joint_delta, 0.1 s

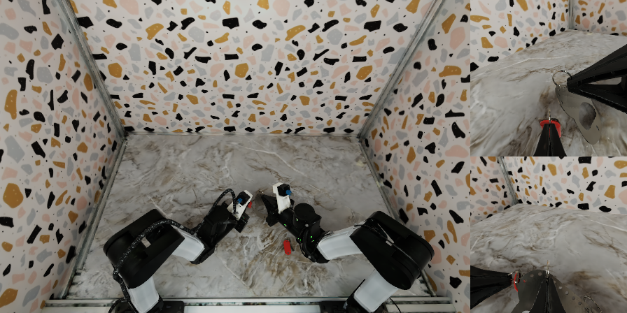R joints 37 98 24 62 1 10, 334 -50 112, 79 59 -20, 57 -81 -16, 2. L joints -45 100 28 57 -4 6, 318 12 101, 74 -62 -25, -66 -74 -11, 2. Camera -115 75 875, 64 -2 -77, -1 -100 2

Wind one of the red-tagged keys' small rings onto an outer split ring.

R503507507523507507499 L500498512518503511498
